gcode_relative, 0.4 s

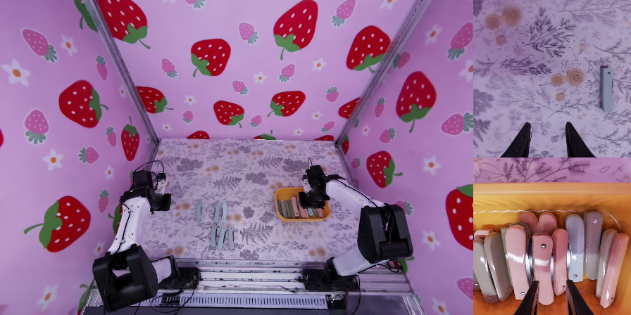R 291 -262 64, 15 1 -99, 3 -100 -1, 27. L 261 368 126, 36 -1 -93, -1 -100 1, 34. Camera -104 52 895, 63 1 -78, 1 -100 0

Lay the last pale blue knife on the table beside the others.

T1 G91 G1 X3.8 Y-13.7 Z-2.4 A2.6 B0.1 C1.5 S14.9
T2 G91 G1 X0.0 Y0.0 Z0.0 A0.0 B0.0 C0.0 S33.6
